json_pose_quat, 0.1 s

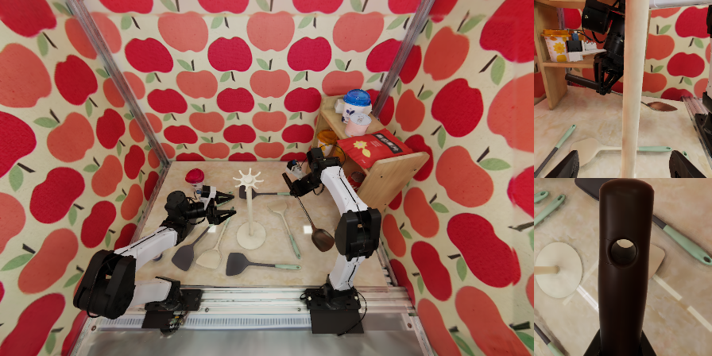R 377 -172 198, 17 46 -87, 62 -74 -27, 21. L 271 80 265, 19 -98 0, -98 -19 5, 69. Camera -129 -48 903, 64 -1 -77, -1 -100 0
{"right": {"position": [0.377, -0.172, 0.198], "rotation": [0.198, -0.918, -0.305, -0.159], "gripper": 0.021}, "left": {"position": [0.271, 0.080, 0.265], "rotation": [0.463, 0.556, -0.437, 0.534], "gripper": 0.069}}

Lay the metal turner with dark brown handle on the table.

{"right": {"position": [0.380, -0.217, 0.122], "rotation": [0.086, -0.976, -0.198, -0.034], "gripper": 0.000}, "left": {"position": [0.253, 0.089, 0.262], "rotation": [0.474, 0.550, -0.449, 0.520], "gripper": 0.070}}
